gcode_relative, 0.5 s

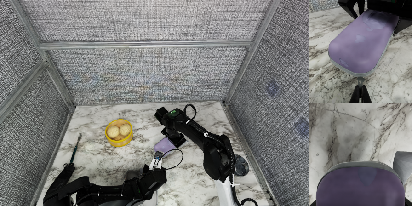R 381 -117 94, 13 -18 -98, -80 -59 0, 83. L 260 -24 93, 83 -34 -44, -40 -92 -3, 4. Camera -64 19 864, 69 -4 -72, -5 -100 1

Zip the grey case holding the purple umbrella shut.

T1 G91 G1 X25.9 Y10.1 Z-0.2 A0.1 B0.1 C19.5 S41.5
T2 G91 G1 X16.2 Y-2.8 Z0.1 A-0.1 B0.2 C-10.1 S0.0
